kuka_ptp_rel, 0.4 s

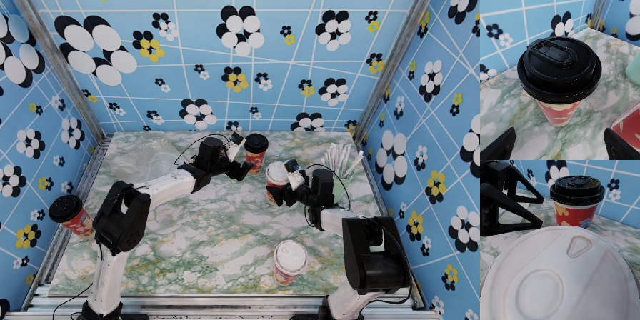R joints 3 94 40 28 -35 -15, 417 -191 122, 71 61 -36, 65 -76 -2, 91. L joints -33 125 92 5 12 5, 505 -61 138, 62 -64 -45, -71 -70 2, 90. Camera -119 -56 885, 64 0 -77, 0 -100 0

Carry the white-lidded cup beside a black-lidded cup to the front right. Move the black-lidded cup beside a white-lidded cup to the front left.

R: GRIP(82.8)
L: PTP_REL {A1 -0.51, A2 8.35, A3 10.47, A4 0.54, A5 0.16, A6 -0.11}
L: GRIP(91.2)
